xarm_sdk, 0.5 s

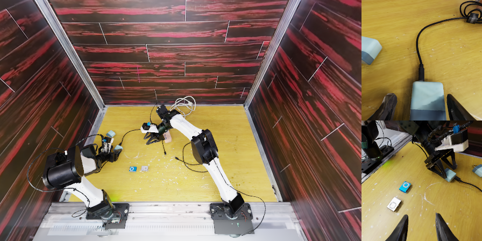R 334 134 142, -39 78 -49, 90 44 -1, 37. L 342 357 26, 79 -28 -55, -33 -94 1, 67. Camera -128 -64 891, 63 1 -78, 0 -100 -1
right.set_servo_cartesian([333.9, 134.5, 142.3, -178.4, -60.9, 114.8])
right.set_gripper_position(341)
left.set_servo_cartesian([341.8, 357.3, 26.2, 178.5, -56.5, -17.9])
left.set_gripper_position(613)

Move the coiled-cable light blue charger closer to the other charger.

right.set_servo_cartesian([333.9, 134.5, 142.3, -178.5, -60.9, 114.8])
right.set_gripper_position(339)
left.set_servo_cartesian([339.6, 352.3, 22.1, 177.4, -56.3, -17.6])
left.set_gripper_position(0)
